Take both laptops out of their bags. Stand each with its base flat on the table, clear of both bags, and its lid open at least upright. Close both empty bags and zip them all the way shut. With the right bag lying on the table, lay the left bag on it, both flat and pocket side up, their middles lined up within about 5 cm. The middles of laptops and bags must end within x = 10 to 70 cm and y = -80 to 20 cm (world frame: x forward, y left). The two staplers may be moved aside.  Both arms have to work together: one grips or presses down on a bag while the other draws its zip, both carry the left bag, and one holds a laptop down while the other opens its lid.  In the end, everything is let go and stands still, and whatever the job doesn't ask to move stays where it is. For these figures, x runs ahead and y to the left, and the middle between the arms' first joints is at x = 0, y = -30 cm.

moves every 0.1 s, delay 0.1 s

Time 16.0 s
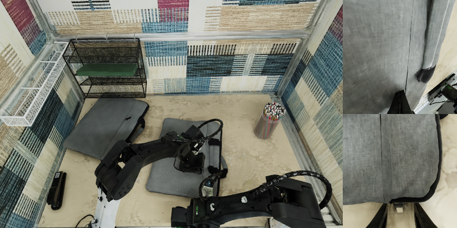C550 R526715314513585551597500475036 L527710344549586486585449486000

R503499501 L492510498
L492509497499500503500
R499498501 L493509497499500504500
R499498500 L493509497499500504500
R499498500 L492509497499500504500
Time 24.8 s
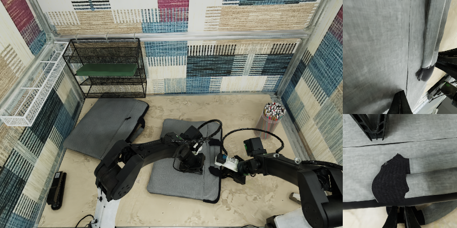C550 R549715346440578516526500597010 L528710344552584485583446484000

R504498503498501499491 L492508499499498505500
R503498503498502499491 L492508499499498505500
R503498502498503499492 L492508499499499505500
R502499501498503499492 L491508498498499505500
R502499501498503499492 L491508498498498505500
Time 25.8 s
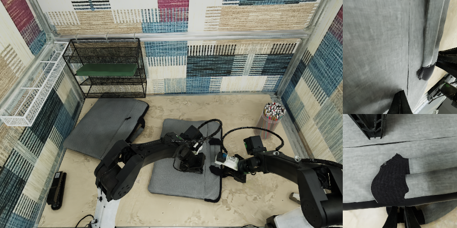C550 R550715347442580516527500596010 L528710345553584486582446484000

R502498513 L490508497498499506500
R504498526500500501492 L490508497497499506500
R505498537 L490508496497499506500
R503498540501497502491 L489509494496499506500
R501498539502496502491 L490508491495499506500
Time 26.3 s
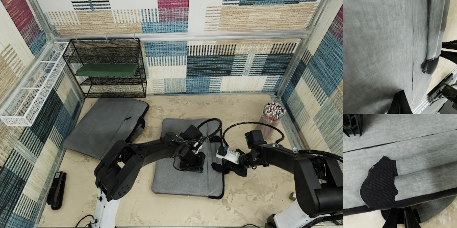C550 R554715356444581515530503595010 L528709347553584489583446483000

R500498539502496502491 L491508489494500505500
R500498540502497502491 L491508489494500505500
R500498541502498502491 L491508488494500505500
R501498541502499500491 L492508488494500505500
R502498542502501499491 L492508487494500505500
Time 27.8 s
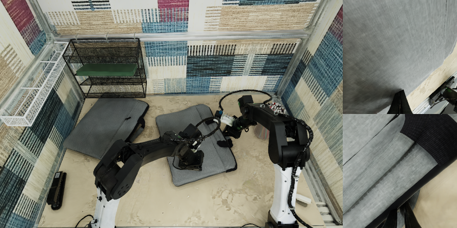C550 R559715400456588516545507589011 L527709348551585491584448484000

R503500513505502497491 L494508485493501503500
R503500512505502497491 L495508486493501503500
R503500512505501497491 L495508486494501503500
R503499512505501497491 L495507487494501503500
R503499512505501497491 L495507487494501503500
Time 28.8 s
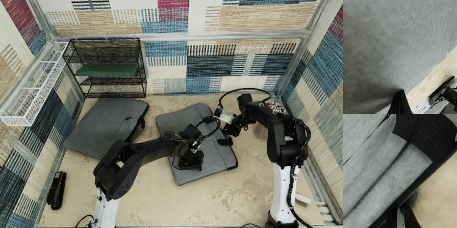C550 R559715400457589517548507588011 L526710348551585491584448484000

R502499509505499499491 L495507487494501503500
R502499508505499499491 L495507487494501503500
R502499508504499499491 L495507487494501503500
R502499507504499499491 L495507487494501503500
R502499506503499500491 L495507488494501503500
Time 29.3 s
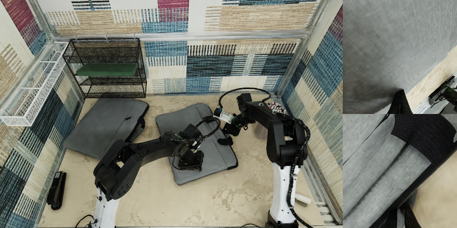C550 R559715401458589518548505588010 L526710348551585490584448485000

R502499504 L496507488495501503500
R501499503 L496507488495501503500
R501499502 L496507488495501503500
L496507488495501503500
L496507489495501503500
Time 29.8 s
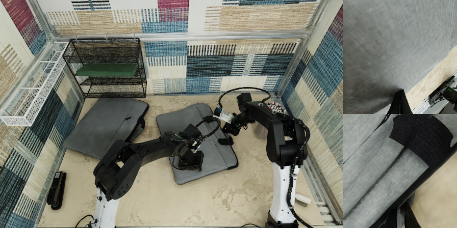C550 R559715403459589520547502588010 L526710347551585490584448485000

L496507489495501503500
L496507489495501503500
L496507489495501503500
L496507489495501503500
L496507489495501503500
R501500500500501501515 L498501494495501503500
R501500499500501501515 L500494500495501503500
R500500499499500501513 L500481500495501502500
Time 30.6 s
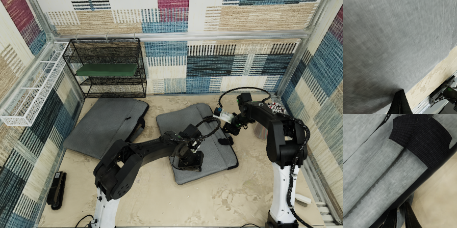C550 R560715404458588522547500588024 L526710347549586488585450486000

R497502494 L501467500
R498491491497499500500 L499458498
R500484486495499500500 L501448501503501494500
R498478480493500500500 L496443502507501489500
R494473477491501499500 L489438502510501485500
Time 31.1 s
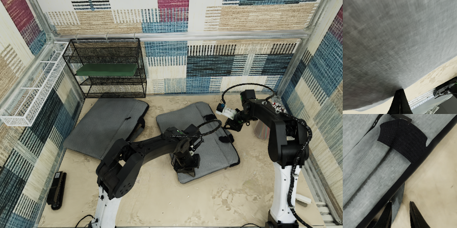C550 R565709410461587530550493586025 L517709340534591476593463491000

R480480471483512497507 L482437499512501482500
R468490468475523494507 L479441498513501481500
R460502467469533492510 L480447497513502481500
R455510465466538491507 L481451497513503482500
R460524463462542490510 L497456505513503481500
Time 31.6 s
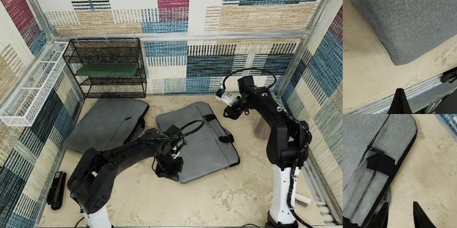C550 R558691417475588539571490569037 L497700332534591477593464493000

R469537458458545489507 L513460512513503481500
R474549450460536489505 L524465517512503481500
R475554442464526490500 L527467519512502481500
R484550438468515491500 L527467519512502481500
R489539447474508493500 L527467519512502481500
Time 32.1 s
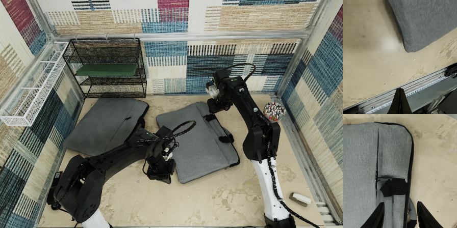C550 R547696417492596527593498536045 L494698330534591477592463491000

R494538456478503495500 L526468519512501483500
R494544460480501496500 L523473519511501485500
R493547460480499496500 L518481516508500489500
R492540463483498496500 L511491511505500494500
R490529468486498497500 L505498507503500497500
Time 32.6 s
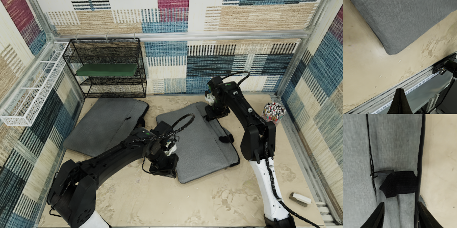C550 R547704413495598520595498532045 L499691333546587484587452487000

R490526468487498498500 L502500504
R490522467487497498500 L501501503
R491520465486497498500
R491520465485497498500
R491520464485497497500 L498502499
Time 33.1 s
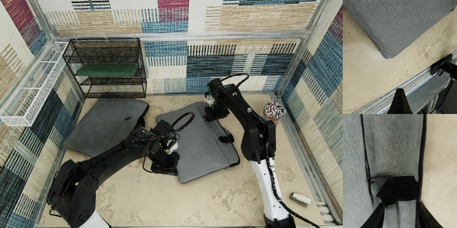C550 R547707415495597523595498531045 L501690334548586486585450486000

R491520462484497497500 L498502499
R491521462484497497500 L498502499
R493520463484497497500 L498502499
R495519465484497497500 L498502499
R496519467485497497500 L499502499
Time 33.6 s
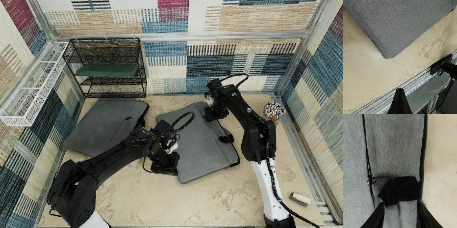C550 R546707414495597523595498531045 L501690334548586486585450486000

R496518468485497497500 L499501499
R499512480490499498500 L499501499
R504507490494500499500 L499502499
R505506494496501499500 L499501499
R505506497497501499500 L499501499
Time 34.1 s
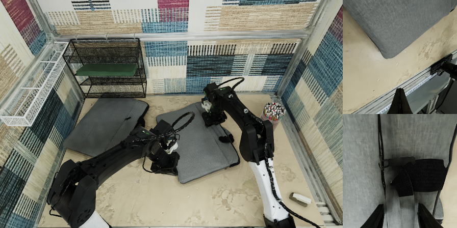C550 R544710407496599512594500534045 L501690334548586486585450486000

R505506498 L499501499
R504505498 L499501499
R503505498
R502505498
R503505498
R502505498
R502505498
R501505498
R501504498
R501504498
R501504498
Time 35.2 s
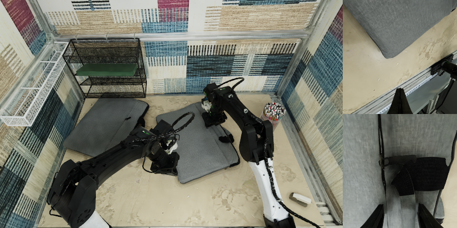C550 R544710406496599511594500534045 L500690334548587486586450486000

R501504498
R501504498
R504503499499500499489
R507502500499500499489
R507503500499500499460
R506503500499500499465
R500501499498499501483
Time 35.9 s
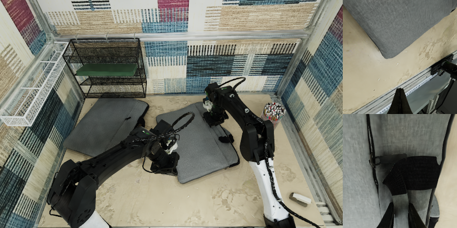C550 R546710407497599511594500534019 L500690334548587486586450486000

R501501500499500500483
R501501500499501500484
hold
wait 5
R499499490500504500490
R498497480500508500490
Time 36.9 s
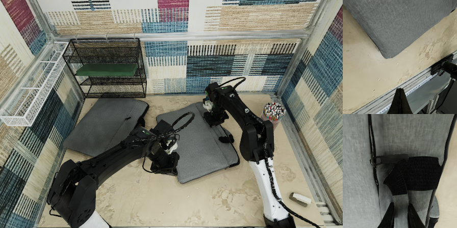C550 R546710407496599510594500535018 L500690334548587486586450486000

R498496468500512500490
R496495461499515500490
R493496454499517500490
R490496450500518500490
R488496445500518500490
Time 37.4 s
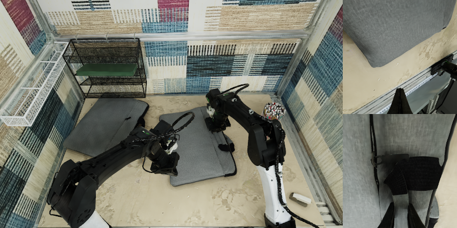C550 R547710393499599511599499517018 L500690334548587486586450486000

R487497445500518500490
R486496448500518501490
R487496450500517501490
R489496456500514501490
R490496460500512500490
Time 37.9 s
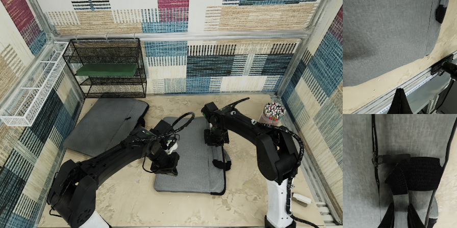C550 R543710375501599511600499495017 L500690334548587486586450486000

R491496465500511500490
R492496467500510501490
R494496475500507501490
R496496482500504501490
R497496489500501500526
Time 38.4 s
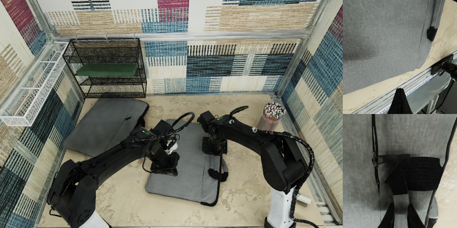C550 R540710366502599511599499484017 L500690334548587486586450486000

R498496490500500501526
R498496491500500501521
R492497494501498504500
R491497494501497504500
R491496495501496503500
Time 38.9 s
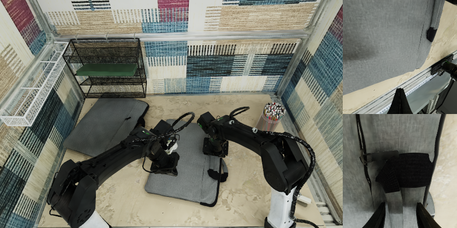C550 R542710365506599510598496479042 L500690334548587486586450486000

R491496495501496503500
R491496495501496503500
R489479488501495503500
R487462481501495503500
R491455477502491505500
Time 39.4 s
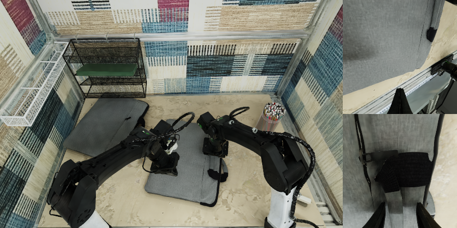C550 R542710364506599509598496479042 L500690334548587486586450486000

R497448480506488507500
R503450495515478512500
R505457502520466515500
R507469508523458517500
R506475517526453519500
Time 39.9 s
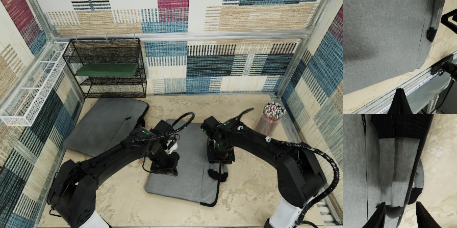C550 R546703351500600505600499503042 L500690334548587486586450486000

R504476522529450521496 L515506502
R502475525531448522500 L531512505500499500500
R500474526533447522500 L545518508500498500500
R500473525534446522500 L553519513501497500500
R500473523535445521500 L555515518503496498500
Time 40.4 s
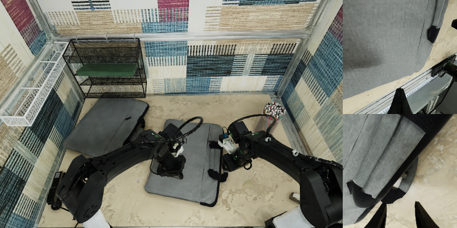C550 R556707349475596511585517551039 L509696333545587482587452487000

R502473522536444521500 L556512520504495497500
R503473520537444521495 L540506517504495497500
R504475518537444520495 L525502514503496497500
R498477515532456515500 L512498511503497498500
R492475514527469510500 L509496510503498498500
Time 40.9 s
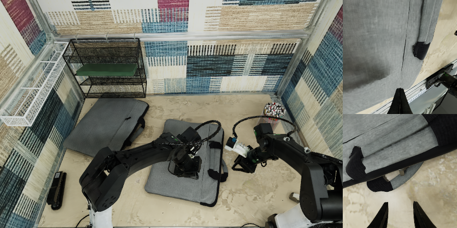C550 R562708351450586509547519586034 L521700335546587484587452488000

R490470516524481507500 L508497509503498498500
R491471518521488506500 L507497509502499498500
R493473519519492505500 L506498508
R494473519518494504500 L504499505
R496476517516496503500 L502501501
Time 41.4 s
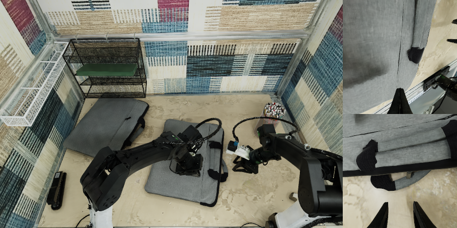C550 R561706351442581508529511595034 L523699337548586487586450489000

R497481513512498502500
R499489509507499501500
R500497504
hold
hold
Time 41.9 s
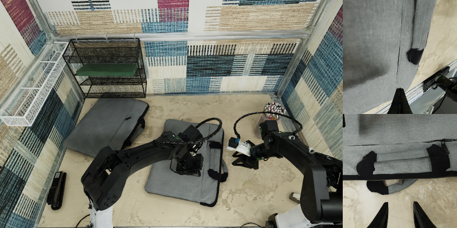C550 R560700354440579515526501597034 L523700337548587487586450489000

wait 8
R496513502499503499500 L500510506500504500500
R492523504499506499500 L501519511500507500500
R493525503499506499500 L501519510500507500500
R493526504499505499494 L500515506500506499500
R495523508500505499494 L501507502501505498500
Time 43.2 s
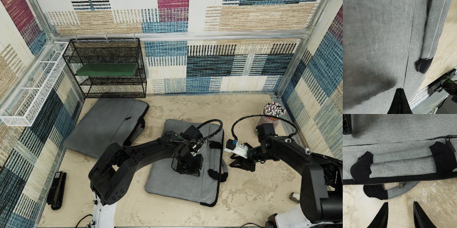C550 R558706355441579517530502595032 L523707340545588484587453486000

R495522507500504499500 L503503501502504497500
R495521505500503499500 L503506500501503497500
R495517504 L502508499500502498500
R495515504 L500510498
R496513503 L498511496
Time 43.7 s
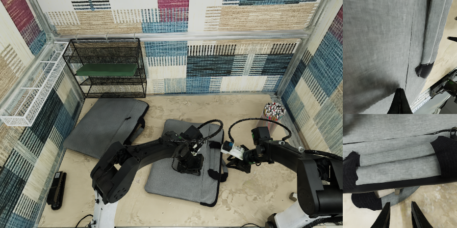C550 R556711357441578519533501594029 L525707342547587486586451484000

R496511502 L497512495
R495509501 L497513494
R493507500 L497515494
R495507500 L497513494
R498507499 L497510495
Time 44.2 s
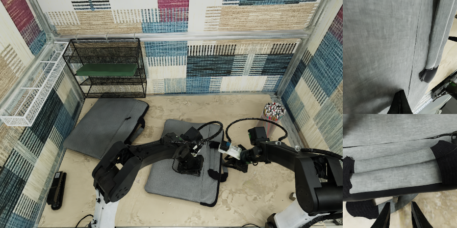C550 R554712358441578520533501594029 L525709342547587486586451484000

R500507499 L496509494
R501507499 L495509494498502501500
R501507499 L495509493498502501500
R500507499 L495509493498502501500
R500506499 L495509494498502501500
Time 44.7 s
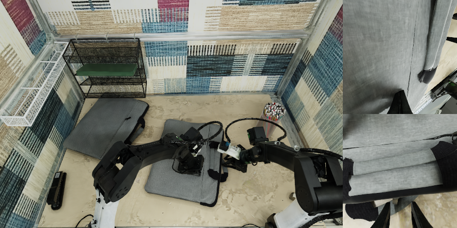C550 R553713358441578520533501594029 L525710342549586485584449483000

R500505498 L494509494498501502500
R500503499 L493508495498501503500
L493508495499500504500
L493508495499500504500
L493508495499500504500
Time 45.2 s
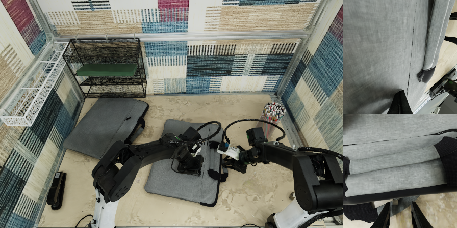C550 R553714358442579520534501594029 L525710342551585484583447482000

L494507495498500504500
L494507495498500505500
L493508495498500505500
L494507496499500504500
L494507496499500504500
L494507496499500504500
L494507495498500505500
R499500500 L493508495498500505500
R498501499 L494507495498499505500
R498502499 L494507496499499504500
R498502500 L494507496499499504500
R499502500 L494507496498499504500
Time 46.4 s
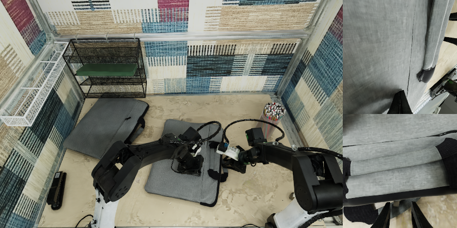C550 R553714357442579519533502594029 L525710342551585484583447482000

L494507495498499505500
R500500500500500499472 L493508495498499505500
R500500500500500499472 L494507495498499505500
R500500500500500500490 L494507495498499505500
R501500500500500499491 L494507496498499505500
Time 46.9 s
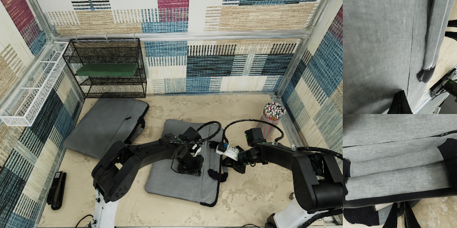C550 R552714357442579519533502594010 L526710342551585484583447482000

R501500500500500499491 L494507496499499504500
L494507496499499504500
L494507496498499505500
L493507495498499505500
L494507495498499505500
L494507496499499504500
L494507496499499504500
L494507496498499505500
L493508495498499505500
L494507495498499505500
L494507496498499505500
L494507496498499505500
L494507496499499504500
L494507496498499504500
L494507496498499505500
L494507495498499505500
L494507495498499505500
R502499509 L494507496498499504500
R505498519500501500491 L494507496498499505500
R507498527 L494507496498499505500
R508497533501503500491 L494507496499499505500
R509497537501504500491 L494507495498499505500
R510497539501504499492 L494507495498500505500
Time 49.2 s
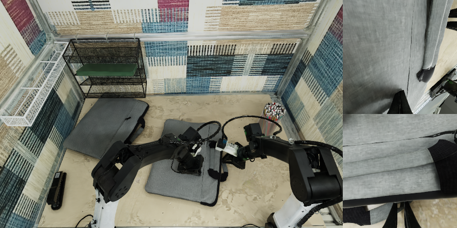C550 R553714363444581515531503595010 L526710343551584485582447482000

R509497531502504500491 L493507494498500505500
R507497522503504500491 L493507493497500505500
R506497515503504501491 L493507493497500505500
R506497514503504501491 L493507494497500505500
R506497514503504501491 L493507494497500505500
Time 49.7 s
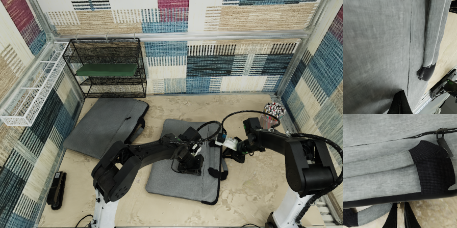C550 R554714368444582515531504595010 L526710342551585485583447481000

R506497514503504501491 L494507495498500504500
R506497513503504501491 L494507496498499504500
R505497511503503501491 L494507496498499504500
R505497510503503501491 L494506496498499504500
R504497508503502500491 L494507496498499504500
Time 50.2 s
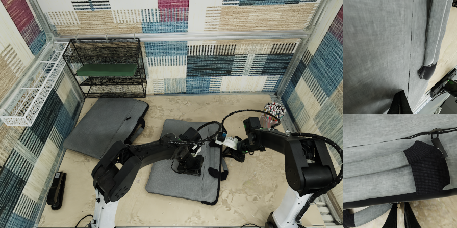C550 R555714369444582516533504594010 L526710342551585485583447481000

R503497507503501500491 L494507496498499504500
R501497505 L493507497498499504500
R500498504 L493507497498499504500
R499498504 L493507497498499504500
R499498503 L493507497498499504500
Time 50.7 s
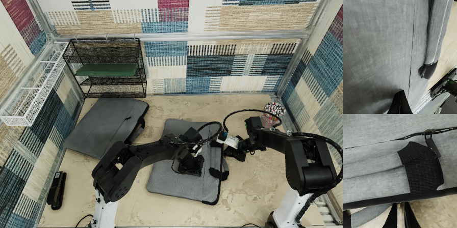C550 R556714370445581518535503594010 L526710342551585485583447481000

R499498503 L493507497498499504500
R499498503 L493506497498499504500
R499498503 L493506497498499504500
R499498503 L493507497498499504500
R499498502 L493507497498499504500
R499498502 L493506497498499504500
R499498502 L493506498498499504500
R499498502 L493506498498499504500
R499498502 L493506497498499504500
R499498501 L493506497498499504500
R499498501 L493507498498499504500
R499498501 L493507498498499504500
R499498501 L493507497498499504500
R499498501 L493507497498499504500
L493506498498499504500
L493507497498499504500
L493506498498499504500
L493506497498499504500
R502499512499502498491 L493506497498499504500
R506499524498503496491 L493506497498499504500
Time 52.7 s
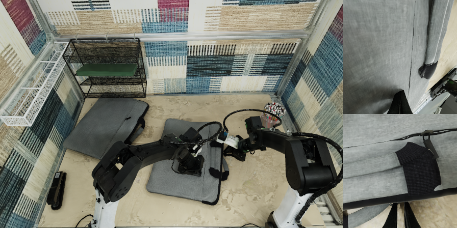C550 R556714371445582518534502594010 L526710342551585485583447481000

R509499534497505494491 L493506497498499504500
R510500536496506494491 L493507497498499504500
R512501534496507493492 L493507496497499503500
R513501533495508493492 L493507496497499503500
R514501530494511493491 L493507496497499503500
